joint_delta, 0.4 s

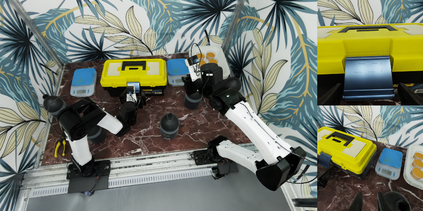R joints 23 50 51 -28 2 0, 289 -187 278, 82 33 -47, 37 -93 0, 20. L joints -50 108 32 70 -43 -3, 355 65 122, 99 -11 -10, -11 -99 -2, 80. Camera -181 -28 852, 51 -4 -86, -10 -99 -2

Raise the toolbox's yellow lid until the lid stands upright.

R500502500498500499499 L499508506529489502499
